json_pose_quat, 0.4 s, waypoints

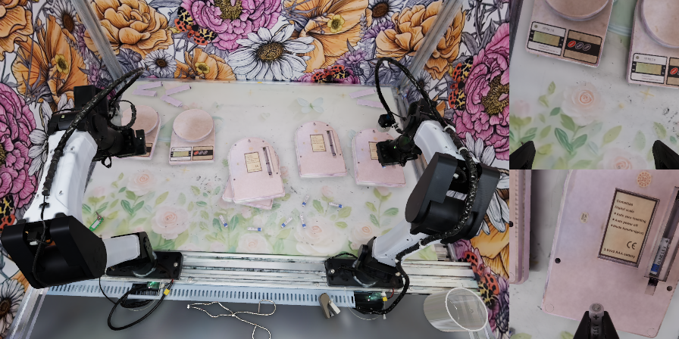R 323 -385 101, 27 5 -96, 20 -98 1, 9. L 266 362 194, 40 8 -91, 21 -98 0, 93. Camera -167 -12 842, 51 2 -86, 4 -100 0
{"right": {"position": [0.323, -0.385, 0.101], "rotation": [0.011, -0.985, -0.100, -0.138], "gripper": 0.009}, "left": {"position": [0.266, 0.362, 0.194], "rotation": [0.021, -0.973, -0.101, -0.207], "gripper": 0.093}}

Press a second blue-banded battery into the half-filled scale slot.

{"right": {"position": [0.382, -0.415, 0.109], "rotation": [0.005, -0.982, -0.050, -0.184], "gripper": 0.000}}
